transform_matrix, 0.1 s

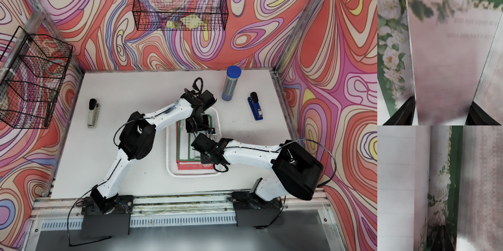R 195 -128 33, 35 0 -94, 1 -100 1, 0. L 319 -87 43, 1 -20 -98, -1 -98 20, 55. Camera -128 -10 900, 49 -3 -87, -3 -100 1
right matrix: 0.937 0.005 0.350 0.195 0.008 -1.000 -0.005 -0.128 0.350 0.007 -0.937 0.033; gripper: 0.000
left matrix: 1.000 -0.008 0.013 0.319 -0.005 -0.980 -0.200 -0.087 0.014 0.200 -0.980 0.043; gripper: 0.055

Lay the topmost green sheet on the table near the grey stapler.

right matrix: 0.952 0.015 0.307 0.186 0.019 -1.000 -0.009 -0.132 0.307 0.014 -0.952 0.025
left matrix: 1.000 -0.013 -0.004 0.315 -0.014 -0.982 -0.191 -0.085 -0.002 0.191 -0.982 0.038; gripper: 0.045
